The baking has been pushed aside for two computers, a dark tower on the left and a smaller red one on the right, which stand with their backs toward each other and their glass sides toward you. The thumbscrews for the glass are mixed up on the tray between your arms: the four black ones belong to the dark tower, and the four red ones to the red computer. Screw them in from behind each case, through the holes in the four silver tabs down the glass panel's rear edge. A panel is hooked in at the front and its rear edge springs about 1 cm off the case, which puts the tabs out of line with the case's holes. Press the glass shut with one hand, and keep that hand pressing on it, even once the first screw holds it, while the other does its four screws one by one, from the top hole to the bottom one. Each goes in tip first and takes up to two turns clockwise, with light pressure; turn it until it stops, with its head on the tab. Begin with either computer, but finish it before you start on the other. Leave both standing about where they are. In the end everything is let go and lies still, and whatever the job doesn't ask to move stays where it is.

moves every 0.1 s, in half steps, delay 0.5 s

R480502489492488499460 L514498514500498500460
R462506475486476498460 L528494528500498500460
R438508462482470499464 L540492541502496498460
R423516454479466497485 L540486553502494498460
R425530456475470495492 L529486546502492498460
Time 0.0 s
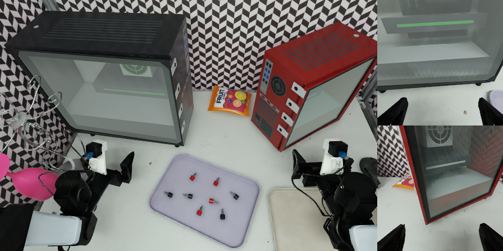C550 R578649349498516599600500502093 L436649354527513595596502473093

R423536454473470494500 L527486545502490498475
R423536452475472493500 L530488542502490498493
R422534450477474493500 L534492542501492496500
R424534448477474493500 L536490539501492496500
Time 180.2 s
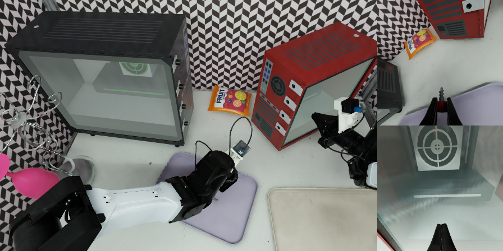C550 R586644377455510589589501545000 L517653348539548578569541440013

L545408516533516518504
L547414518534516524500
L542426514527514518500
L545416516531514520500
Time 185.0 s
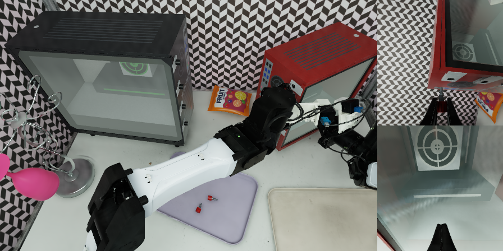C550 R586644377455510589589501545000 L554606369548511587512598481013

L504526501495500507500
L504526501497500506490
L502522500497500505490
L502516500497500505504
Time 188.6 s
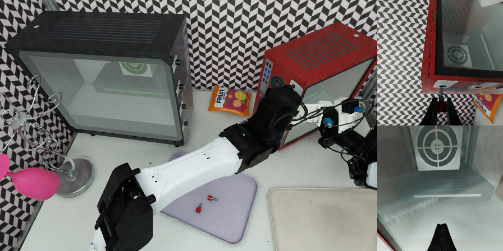C550 R586644377455510589589501545000 L556609370547514587509597479013

L506494503500500500504
L504498501
L504498501500500500490
L504500501
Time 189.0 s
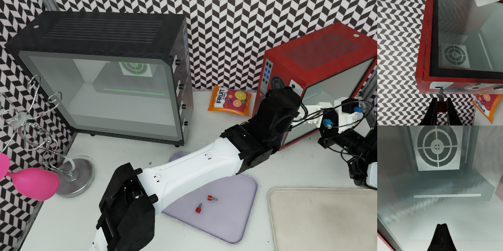C550 R586644377455510589589501545000 L557610370547515587508597479013

L502500502500500502504
hold
L502500500498500502490
hold
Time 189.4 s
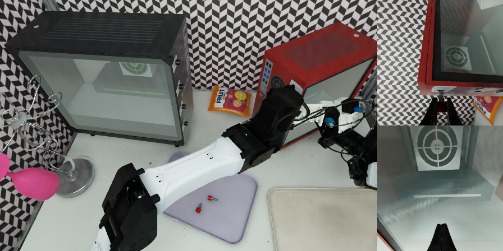C550 R586644377455510589589501545000 L558609370547514587509597479013

L500500500498500502504
hold
hold
L500500500500500500490
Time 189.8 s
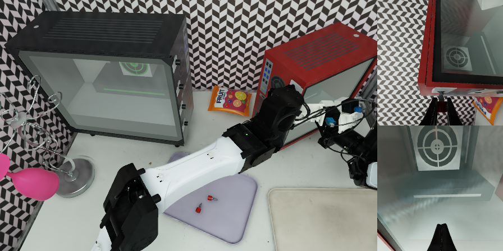C550 R586644377455510589589501545000 L558609371547514587509597480013

L502500500
L506500499500500500504
L510500503
L515500504
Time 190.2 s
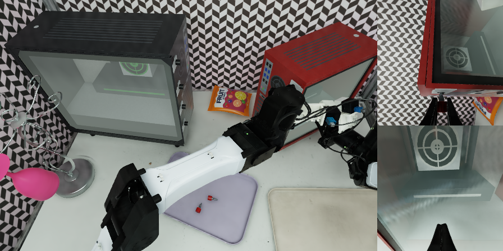C550 R586644377455510589589501545000 L558609371547514587509597479013

L512500502500500500490
L508500501
L504500499500500500504
hold
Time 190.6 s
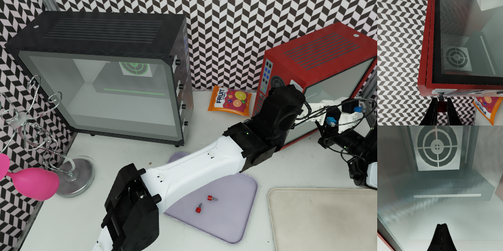C550 R586644377455510589589501545000 L558609371547515587508597479013

hold
L504500499502500498490
hold
L504500497500502498504
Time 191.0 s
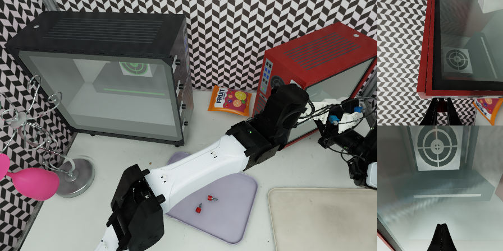C550 R586644377455510589589501545000 L560609371547515587508597479013

hold
hold
L504500499500502498490
hold
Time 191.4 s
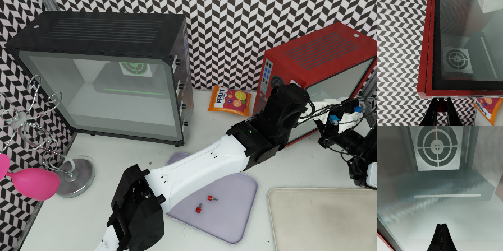C550 R586644377455510589589501545000 L560609371546515587508597479013

L502500500500502498504
hold
L500500500
L500500498500502498515
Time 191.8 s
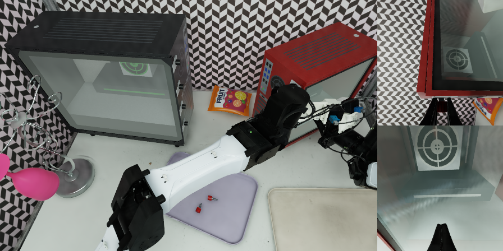C550 R586644377455510589589501545000 L560609371546515587508597479013

L500500498500502498515
L500498500502502498511
L498488502
L498488502
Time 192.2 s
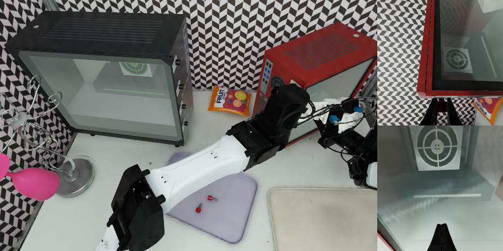C550 R586644377455510589589501545000 L560609371546515587508597479013

L498488502
L492488497503502495528
L483488492503502495528
L479476495499514482514
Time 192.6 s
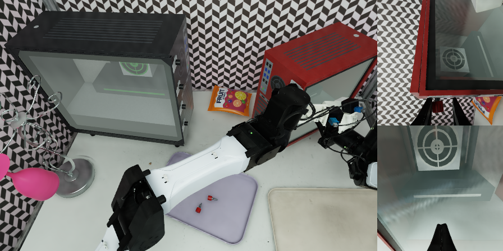C550 R586644377455510589589501545000 L560611371546517587506597478027

L477462493494530473500
L475460493487538467500
R499500504 L473460498485540466500
R499500504 L478460499483540464500
L480460499483542464500
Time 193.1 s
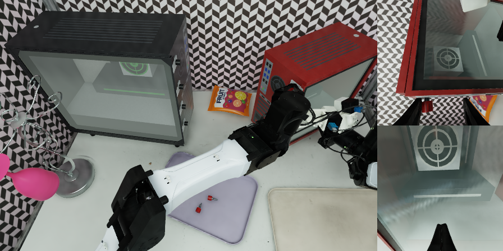C550 R586644377455510589589501545000 L560614370546517587506597478055

L481460495483542462500
L483458492483544462500
L482456490483544462500
L482456490483544462500
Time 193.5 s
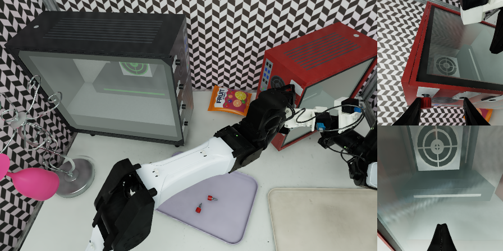C550 R586644377455510589589501545000 L559614370564514576514594470055

L485460492451530450500
L489474491417518441500
L493488493388510435500
L492496499373504433500
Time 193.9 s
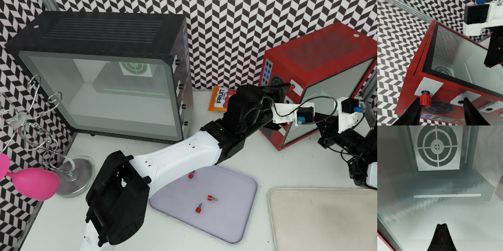C550 R586644377455510589589501545000 L559615371580509559522588457055

L490500503365502432500
L491502505361502433500
L491504507359500433500
L491504507357500431500
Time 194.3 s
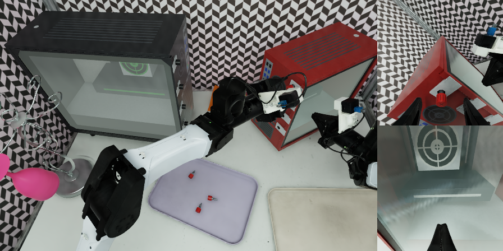C550 R586644377455510589589501545000 L557610371589499546534568435055

L491504509357500431500
L491504509357500433500
L493504509359500433500
L493504511359500433500
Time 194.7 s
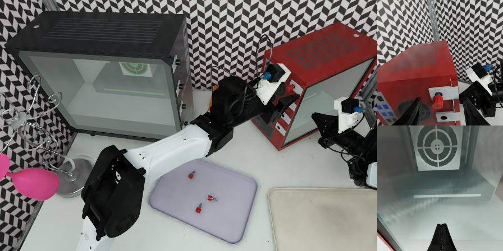C550 R586644377455510589589501545000 L558609370590498544544504410055

L493504511359500433500
L493502511359500433500
R498500502 L493500511359500433483
R500500502 L495498511359500433483
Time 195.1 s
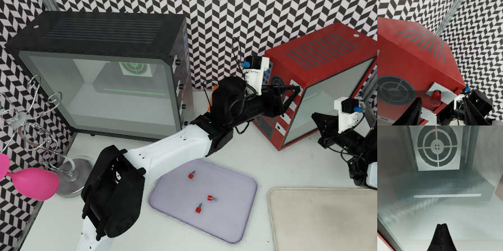C550 R586644377455510589589501545000 L558609370589498545532434432055

L493498511398498452491
L493502511436496473500
L493504509466496489500
L493504509481494497500
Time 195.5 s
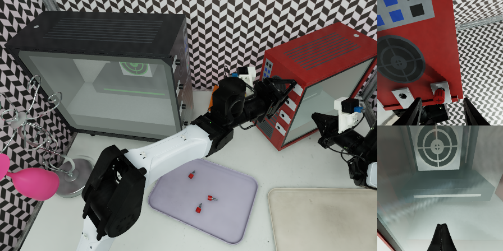C550 R586644377455510589589501545000 L558610369589498545503400491051

L493504511490494499500
L493504511492494501500
L493502509496494503500
L493500509
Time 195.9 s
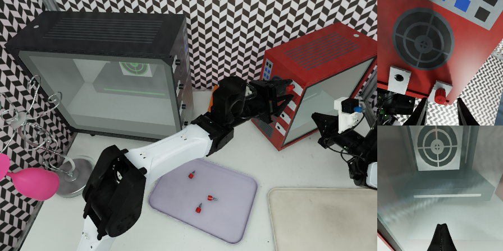C550 R586644377455510589589501545000 L559609369589498545480409536039

L495498507
L495496505
L496492503
L496494503
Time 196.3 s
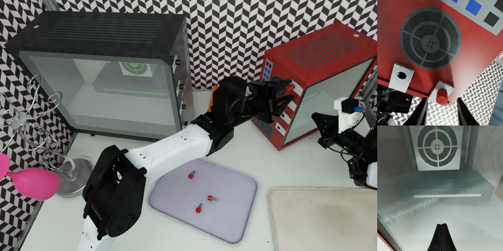C550 R586644377455510589589501545000 L559610370589499545478412542039

L496494501
L498492500
L500494498
L500494498
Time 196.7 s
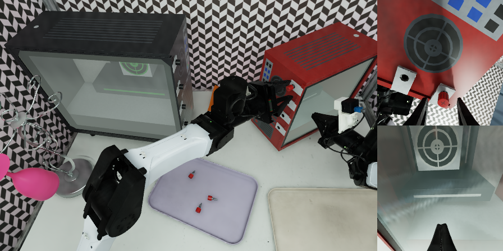C550 R586644377455510589589501545000 L558611370589501547478412543039

L498494498
L498494500
L500494500
L502494500
L504494501
L505494503
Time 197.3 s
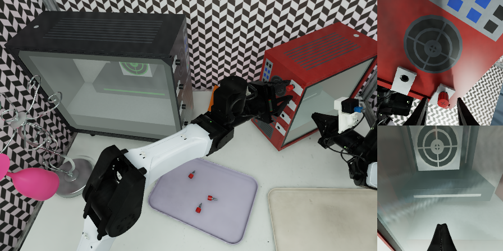C550 R586644377455510589589501545000 L558611370588501547479412542039

L505498503
L505510503
L505516503
L506520503
L505518503
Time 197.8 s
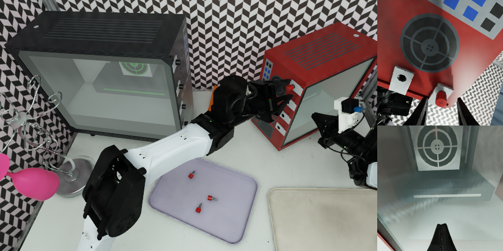C550 R586644377455510589589501545000 L558609370588500547478412541039

L505518503
L505522503
L505522503
L505520503
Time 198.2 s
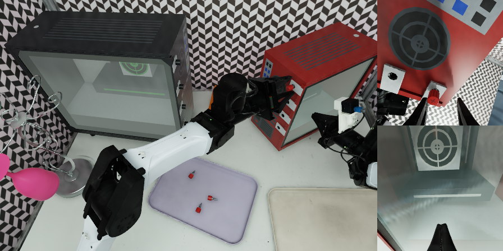C550 R586644377455510589589501545000 L558607371588499547477411540039

L503516504
L500508502
hold
L500494500
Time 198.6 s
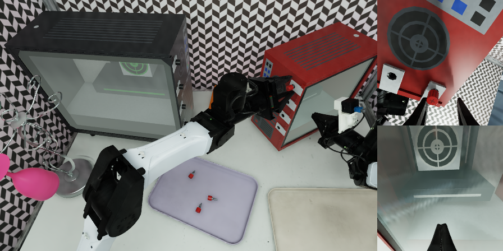C550 R586644377455510589589501545000 L558607371588499547477411541039

L500494500
L500494500
hold
hold
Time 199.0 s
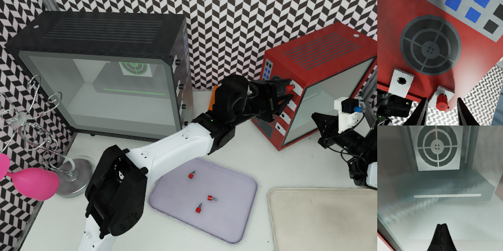C550 R586644377455510589589501545000 L559610371588501547479412542039

hold
L500500500500500500470
L502500500500500500470
L502500502500500500485
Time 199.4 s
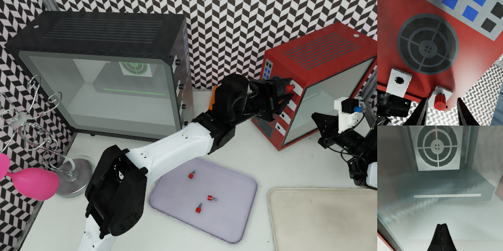C550 R586644377455510589589501545000 L559610371588500547478412542039

L502500502500500500495
L504500501500500498495
L505500503500498498495
L505500503541498520504
L505500503583498541500
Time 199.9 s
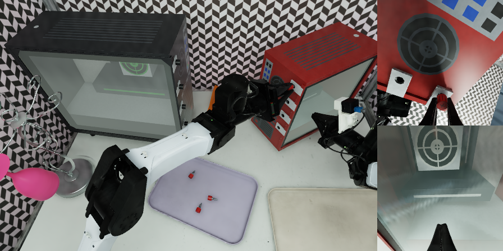C550 R586644377455510589589501545000 L559610371588500547478412542014

L505500503617496558500
L505500505635496568500
L505498503644496573500
L503498506648494574500
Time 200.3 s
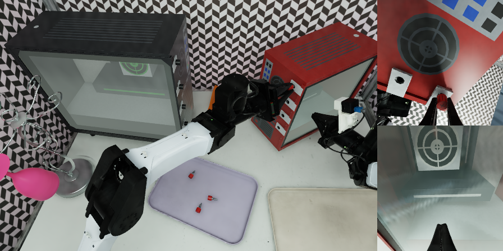C550 R586644377455510589589501545000 L559610371589501546479411541014

L503498506652494576500
L503496506654494575500
L503496506654494575500
L503494506654494575500
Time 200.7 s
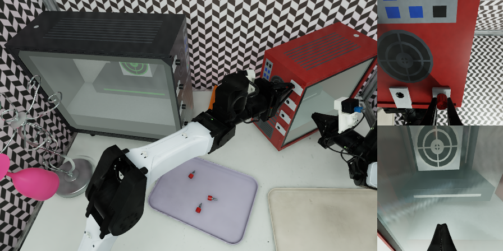C550 R586644377455510589589501545000 L559610371589501546505400493014

L505494505654496575500
L505494505654496575500
L505492503654496575500
L505492503654496573500
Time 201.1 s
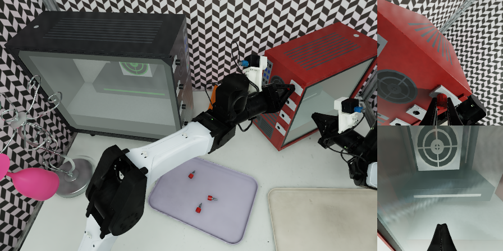C550 R586644377455510589589501545000 L559610371589501545536436432013

L505492503652496574500
L504492501652496574500
L504492501652496574500
L504494499652496576500
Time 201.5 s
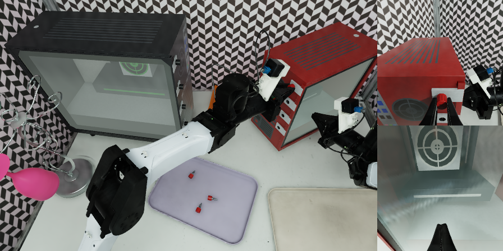C550 R586644377455510589589501545000 L559610372589502545545511411013

L504494499652498574500
L504494497652498576500
L506496497620498560500
L504496497589498542500
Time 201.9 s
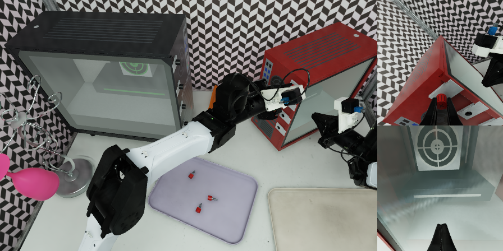C550 R586644377455510589589501545000 L559610372589502545526579445013

L504498497554500525523
L502498498530500512523
L501498496473500484526
L502498498423502458513
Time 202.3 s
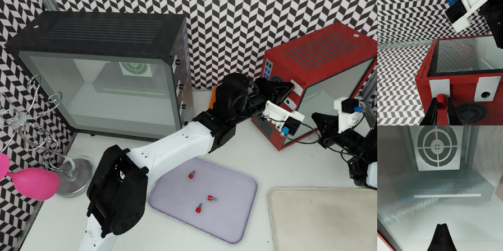C550 R586644377455510589589501545000 L559609372589502546492599512013

L501500496384502438507
L501500496364504426500
L501500496353504420500
L501500496347504419500
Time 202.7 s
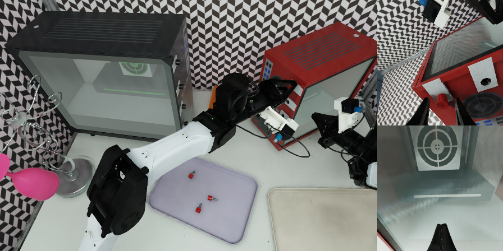C550 R586644377455510589589501545000 L559609372589501546479590538037

L501500496345504417500
L501502496345504417500
L501502496343504417500
L501502496343504417500
